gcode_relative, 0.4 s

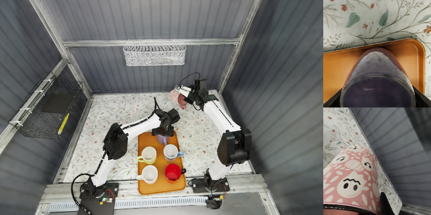R 479 -206 265, 79 29 -54, 61 -49 62, 7. L 295 -56 75, 18 0 -98, -9 -100 -2, 84. Camera -142 -37 874, 64 -2 -77, -4 -100 -1

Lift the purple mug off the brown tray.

T1 G91 G1 X-11.4 Y16.2 Z-11.6 A-6.9 B6.0 C4.1 S0.0
T2 G91 G1 X20.6 Y41.4 Z52.2 A-5.9 B3.9 C8.7 S43.4
